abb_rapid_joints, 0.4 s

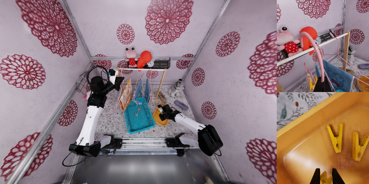R joints 26 73 36 -31 0 1, 239 -189 53, 35 16 -92, 43 -90 0, 19. L joints -5 71 86 -18 36 6, 345 170 491, 74 -67 -2, -67 -74 -11, 3. Camera -112 56 891, 63 0 -77, 0 -100 0
T_ROB_R: MoveAbsJ [25.5,72.7,36.1,-31.4,-0.1,0.8], vmax, fine, tool0;
T_ROB_R: g_MoveTo 18.5;
T_ROB_L: MoveAbsJ [-5.4,70.9,86.4,-17.7,36.4,6.2], vmax, fine, tool0;
T_ROB_L: g_MoveTo 3.1;

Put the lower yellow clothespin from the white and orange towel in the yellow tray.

T_ROB_R: MoveAbsJ [25.6,75.5,34.4,-26.8,-0.3,0.2], vmax, fine, tool0;
T_ROB_R: g_MoveTo 39.7;
T_ROB_L: MoveAbsJ [-5.5,70.9,86.4,-17.7,36.4,6.2], vmax, fine, tool0;
T_ROB_L: g_MoveTo 0.0;
